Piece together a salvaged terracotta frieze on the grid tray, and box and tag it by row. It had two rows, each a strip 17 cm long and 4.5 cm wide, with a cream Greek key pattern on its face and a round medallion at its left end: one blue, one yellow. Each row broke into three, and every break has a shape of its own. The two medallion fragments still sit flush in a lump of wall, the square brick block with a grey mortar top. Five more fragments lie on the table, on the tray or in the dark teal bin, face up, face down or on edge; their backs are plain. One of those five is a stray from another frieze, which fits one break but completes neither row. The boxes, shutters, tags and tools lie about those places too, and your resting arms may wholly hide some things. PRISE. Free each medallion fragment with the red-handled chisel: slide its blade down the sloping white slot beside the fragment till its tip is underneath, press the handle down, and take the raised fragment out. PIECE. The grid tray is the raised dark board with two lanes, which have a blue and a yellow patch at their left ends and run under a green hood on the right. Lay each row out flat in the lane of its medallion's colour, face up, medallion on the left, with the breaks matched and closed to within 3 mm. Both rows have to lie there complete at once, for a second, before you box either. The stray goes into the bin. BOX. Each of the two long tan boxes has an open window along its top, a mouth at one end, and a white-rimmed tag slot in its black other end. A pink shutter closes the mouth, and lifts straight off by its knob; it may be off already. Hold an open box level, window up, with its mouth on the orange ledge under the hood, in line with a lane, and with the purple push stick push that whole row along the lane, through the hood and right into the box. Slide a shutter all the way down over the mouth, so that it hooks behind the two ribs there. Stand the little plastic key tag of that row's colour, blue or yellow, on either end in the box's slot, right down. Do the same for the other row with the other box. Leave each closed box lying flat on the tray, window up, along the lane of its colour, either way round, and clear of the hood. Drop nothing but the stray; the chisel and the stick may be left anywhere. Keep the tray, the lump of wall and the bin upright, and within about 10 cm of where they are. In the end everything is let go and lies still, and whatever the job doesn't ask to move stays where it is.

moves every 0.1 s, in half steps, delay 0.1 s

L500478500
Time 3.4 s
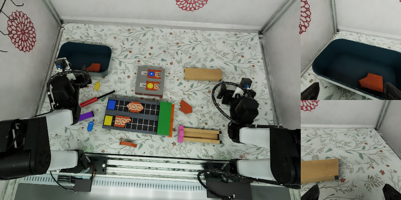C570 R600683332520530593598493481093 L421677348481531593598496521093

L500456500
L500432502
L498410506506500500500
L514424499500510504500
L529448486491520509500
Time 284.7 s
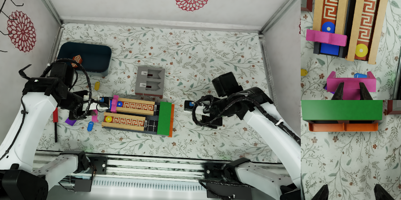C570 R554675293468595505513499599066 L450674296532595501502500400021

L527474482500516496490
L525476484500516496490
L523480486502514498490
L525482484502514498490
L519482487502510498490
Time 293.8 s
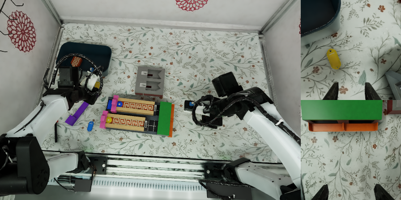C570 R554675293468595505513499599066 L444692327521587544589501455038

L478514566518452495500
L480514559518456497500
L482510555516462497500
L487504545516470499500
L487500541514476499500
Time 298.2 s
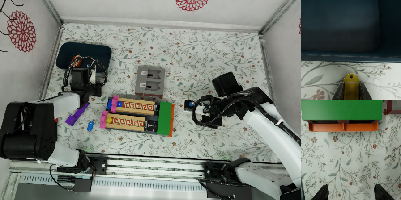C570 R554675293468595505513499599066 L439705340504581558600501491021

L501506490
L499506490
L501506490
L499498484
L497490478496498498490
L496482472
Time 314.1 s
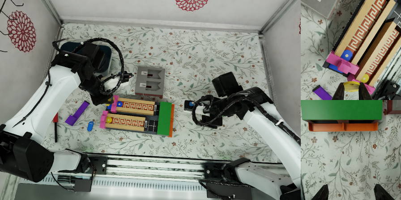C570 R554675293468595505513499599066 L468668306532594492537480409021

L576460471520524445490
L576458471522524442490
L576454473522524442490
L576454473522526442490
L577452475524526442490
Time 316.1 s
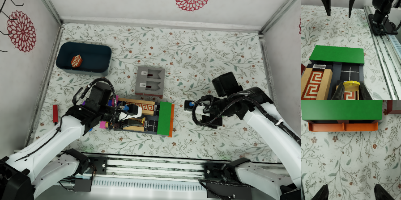C570 R554675293468595505513499599066 L498674287588546490491495400021

L518488501509506481490
L518490499509508481490
L518490499509508483490
L514488499507508486490
L512482499507506488490
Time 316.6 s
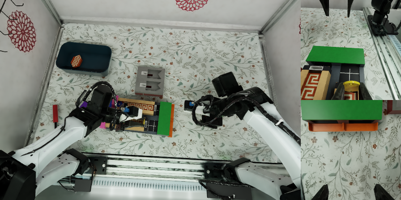C570 R554675293468595505513499599066 L499676286590543490490496401021

L512480499505506488490
L510482499505506488490
L510482497505506488490
L508486497503504490490
L506490498502502494490
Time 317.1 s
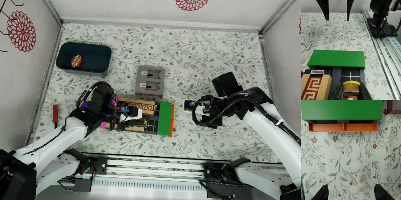C570 R554675293468595505513499599066 L500675286591540489489498401021

L504494500
L502496502
hold
hold
hold
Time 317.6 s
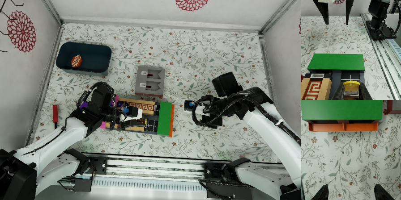C570 R554675293468595505513499599066 L500673286592538489488499401021

L498506500502500502490
L498512500504502502490
L496518502
L496522504506500502490
L496516504506500502490
L496508504508500499490
L498502506508500499490
L498504504506500500490
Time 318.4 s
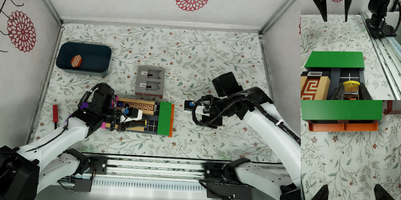C570 R554675293468595505513499599066 L500676286592538488487500401021

L498508502
L498512504
L498516502
L498516504
L498516502
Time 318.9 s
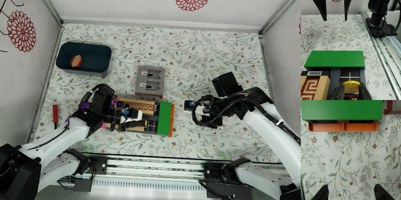C570 R554675293468595505513499599066 L500677286592538488487500401021

L500518504
L500518502
L502518502
L500516500
L500512502
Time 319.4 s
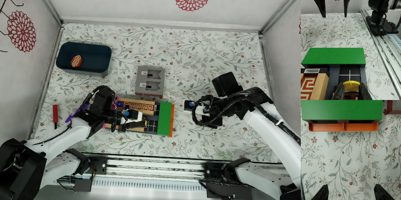C570 R554675293468595505513499599066 L500680286592538488487501401021

L500508502
L500506504
L500504502
L500504502
L500504502
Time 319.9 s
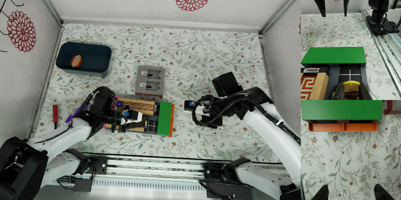C570 R554675293468595505513499599066 L500681286592538489487502401021

L500504502
L500504502
L498504502
L498504504
L498504502
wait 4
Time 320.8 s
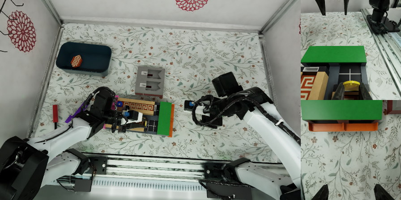C570 R554675293468595505513499599066 L500681286592539489487502401021

hold
L500498500500502500514
L500498500500502500513
L500498500500502500510
hold
hold
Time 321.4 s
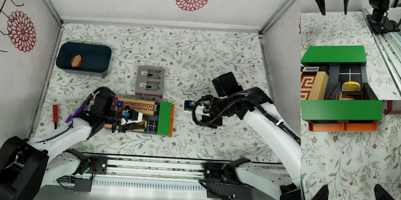C570 R554675293468595505513499599066 L500682286592539489487502401033

hold
L502496500
L502494502
L492484505
L480472507
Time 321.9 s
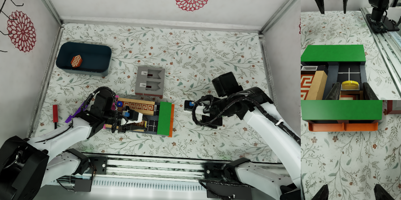C570 R554675293468595505513499599066 L500682286591539488487501401033

L470464506
L466458500
L461444492494498502500
L455434487485494509500
L451418485475486518500
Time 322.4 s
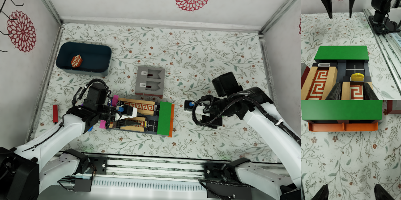C570 R554675293468595505513499599066 L494673290591541493491503400033

L451412481465480524500
L448420475458474531500
L444432476452470537500
L442454476450468539500
L442470478448468539500
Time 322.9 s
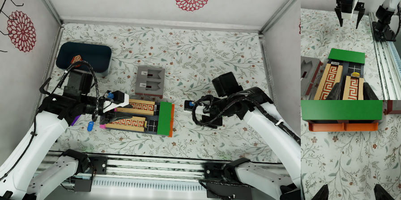C570 R554675293468595505513499599066 L486651291586551499504491401033

L442500478448466539500
L443520482448464539500
L441534484451464541500
L441536488455464541500
L441536492457464541500
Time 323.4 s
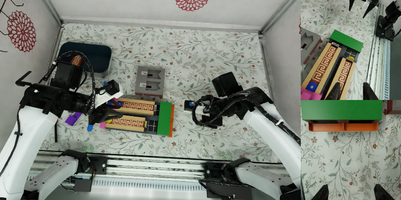C570 R554675293468595505513499599066 L478650290574568499526470408033

L441536492459462541500
L439534492461462541500
L439534492463462541500
L437532492463462543500
L437532492463462543500
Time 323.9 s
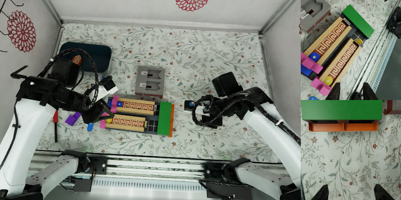C570 R554675293468595505513499599066 L469655290558581497550461423033

L433532492467462542500
L429534493469460542500
L425534493475456544505
L423536493479454543505
L425538493479456545500
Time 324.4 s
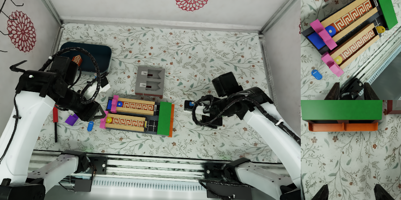C570 R554675293468595505513499599066 L458660291540592495573465442037

L427542491475458546500
L435554486467466544500
L443566484459470545500
L449576481455476541500
L453580479456478539500
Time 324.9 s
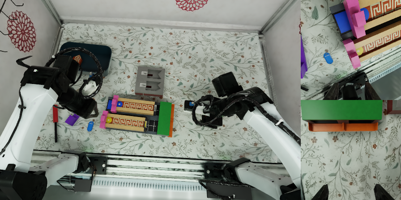C570 R554675293468595505513499599066 L449668293520597485589475461037

L455578481468480536500
L455576483476482532500
L459572487484482529500
L461570488486484527500
L463566488488486527500
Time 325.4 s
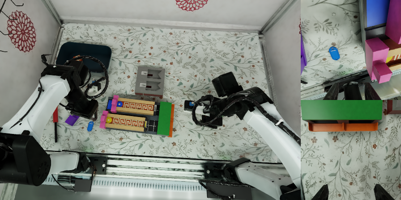C570 R554675293468595505513499599066 L444682292508596472594483472037

L463564488488486525500
L465558488488486525500
L465556486487488523500
L467550484489488523500
L469544482489490521500
